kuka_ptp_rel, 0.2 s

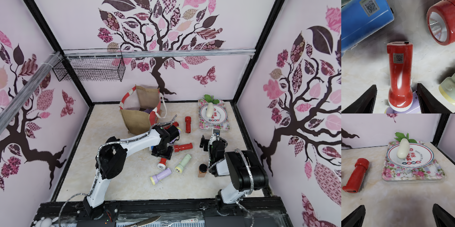R joints 4 92 13 59 9 5, 360 -307 89, 94 -9 -34, -10 -99 -3, 93. L joints -51 125 98 -65 1 -32, 263 -11 54, -1 2 -100, -30 -96 -1, 60. Camera -128 -59 913, 64 0 -77, -2 -100 -1

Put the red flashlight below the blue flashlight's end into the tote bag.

L: PTP_REL {A1 -0.10, A2 0.83, A3 -1.61, A4 2.56, A5 0.02, A6 -0.13}
L: GRIP(60.2)
